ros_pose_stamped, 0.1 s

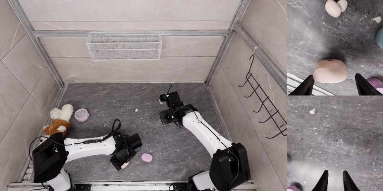R 333 -180 157, 46 18 -87, 36 -93 0, 25. L 135 42 42, 1 -1 -100, 70 -72 1, 72. Camera -122 -53 891, 64 -1 -77, -1 -100 0
right_pose: {position: {x: 0.3335, y: -0.1803, z: 0.1572}, orientation: {x: -0.951, y: -0.175, z: -0.250, w: 0.047}}
right_gripper: {position: 0.0255}
left_pose: {position: {x: 0.1355, y: 0.0415, z: 0.0424}, orientation: {x: 0.927, y: 0.375, z: 0.001, w: 0.007}}
left_gripper: {position: 0.0720}

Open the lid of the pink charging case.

right_pose: {position: {x: 0.3332, y: -0.1805, z: 0.1571}, orientation: {x: -0.951, y: -0.175, z: -0.250, w: 0.047}}
right_gripper: {position: 0.0250}
left_pose: {position: {x: 0.1309, y: 0.0472, z: 0.0355}, orientation: {x: 0.925, y: 0.380, z: -0.003, w: -0.004}}
left_gripper: {position: 0.0718}
